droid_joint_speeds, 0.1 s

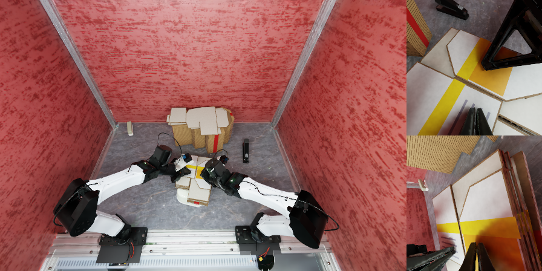R joints 49 70 41 -13 9 79, 251 -59 130, 59 44 -68, -31 -65 -69, 0. L joints -36 82 48 -11 30 23, 252 17 130, 20 -75 -63, -96 -29 4, 0. Camera -156 -41 891, 65 -2 -76, -2 -100 1

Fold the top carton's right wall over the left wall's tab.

[-0.04, -0.06, 0.06, -0.03, -0.08, -0.08, 1.00, -0.02, -0.16, 0.16, -0.08, 0.03, 0.08, 1.00]
